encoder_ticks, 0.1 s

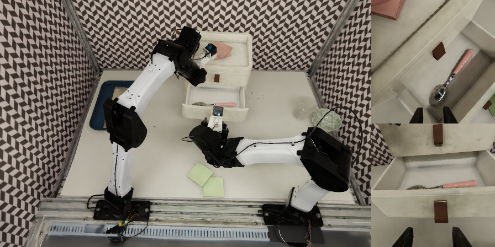R joints 65 94 53 2 60 41, 297 -20 155, 94 -2 -33, -6 -99 -10, 44. L joints -31 119 129 -65 9 18, 435 26 244, 41 -41 -82, -76 -65 -5, 24. Camera -198 47 859, 57 4 -82, 3 -100 -2
2786,3121,2646,2073,2726,2519,44,1699,3398,3514,1305,2145,2248,24

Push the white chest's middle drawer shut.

2751,3186,2625,2234,2723,2408,45,1708,3365,3515,1347,2108,2167,24
